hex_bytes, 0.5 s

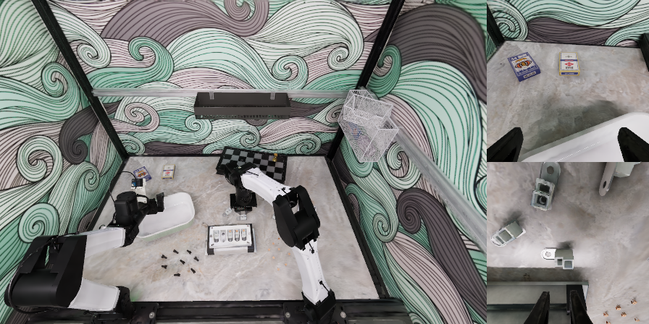R 6 785 470, -1 100 0, 100 1 9, 20. L -374 741 515, -1 43 90, 100 -5 4, 91. Camera 854, 1 72 69, 100 -1 0

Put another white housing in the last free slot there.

81B8308B7800800800CA2800800800800800800000
